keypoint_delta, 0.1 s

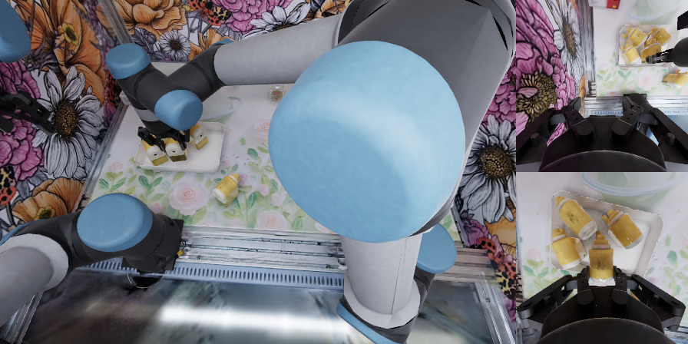R -247 588 398, -1 100 0, 99 1 14, 44. L -474 399 312, 0 100 0, 100 0 -7, 85. Camera 689, 0 88 47, 100 0 0

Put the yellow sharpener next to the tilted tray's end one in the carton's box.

R501510499540500505460500494 L500500500504500500496500501
